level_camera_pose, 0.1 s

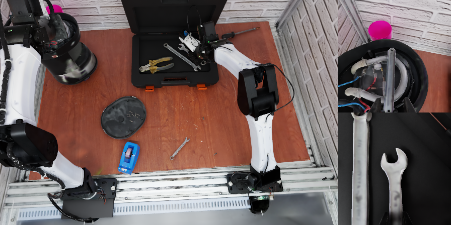R 113 819 598, -31 81 50, 67 -19 72, 14. L -376 555 507, -23 64 73, 96 0 29, 25. Camera 856, 1 94 35, 100 -1 0
R528705400469581550567481572014 L406639377477564573596500529025

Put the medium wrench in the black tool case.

R528705399470581550566480572029 L406639377477564573596500529024
